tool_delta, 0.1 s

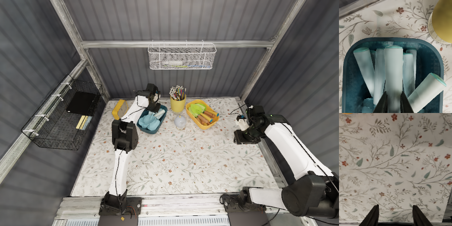R 377 642 322, -1 99 17, 100 0 2, 50. L -110 702 599, 11 92 38, 94 3 -35, 19. Camera 799, -1 78 63, 100 1 0

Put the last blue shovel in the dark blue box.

R500500500500500500499 L499508504495502501481
